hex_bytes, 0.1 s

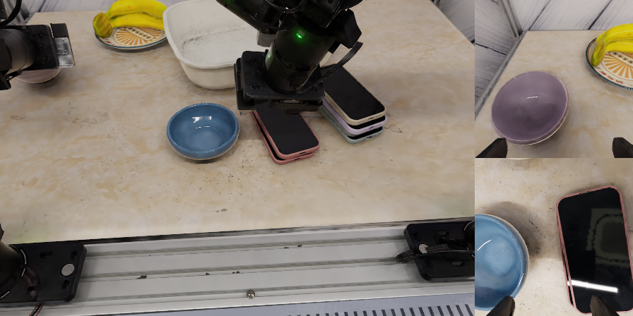R 37 321 371, -20 92 34, 98 16 13, 60. L -365 299 520, -25 44 86, 97 8 23, 87. Camera 410, -1 76 65, 100 2 0

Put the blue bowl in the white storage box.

7E17E08288007F78128E0800800800800800800000
